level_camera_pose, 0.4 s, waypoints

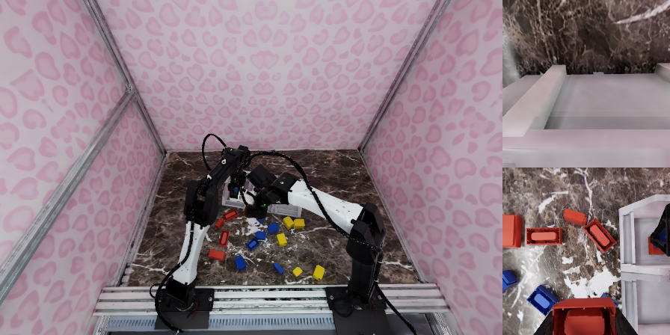R -18 732 391, -47 88 10, 17 -2 98, 46. L -73 842 555, 0 100 0, 19 0 98, 42. Camera 889, -1 77 64, 100 1 0
R496683348453588510517498598046 L482711389500600500519500598042

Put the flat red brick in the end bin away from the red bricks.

R522678365461592506516500599002 L482707389500600500519500598056
